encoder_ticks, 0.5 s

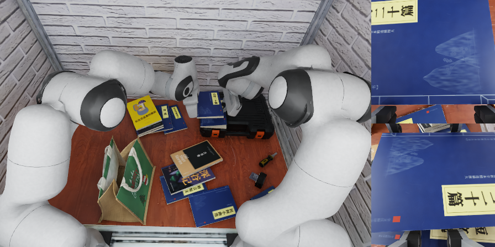R joints -14 26 17 -114 19 137 -60, 603 -244 150, -2 35 -94, 100 3 -2, 25. L joints -21 38 -13 -95 -2 140 103, 588 -93 152, 2 -20 -98, -100 -3 -2, 78. Camera -115 -40 891, 63 -1 -78, 1 -100 3
1884,2348,2241,751,2264,3602,1371,25,1804,2483,1900,965,2030,3637,3222,78

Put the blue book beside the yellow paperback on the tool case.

1861,2311,2257,711,2309,3606,1347,26,1774,2542,1885,1051,2034,3614,3222,78
